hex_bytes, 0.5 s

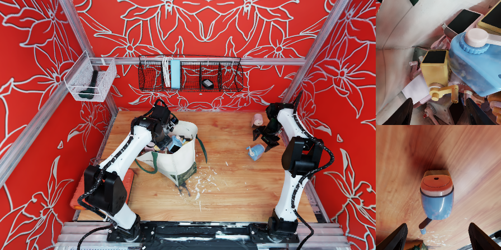R 390 761 523, -15 98 -9, 50 0 -87, 78. L -130 684 495, -2 91 41, 73 30 -62, 67. Camera 880, 0 76 65, 100 0 0

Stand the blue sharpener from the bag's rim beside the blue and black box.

7F57FB7648138267FD242800800800800800800472
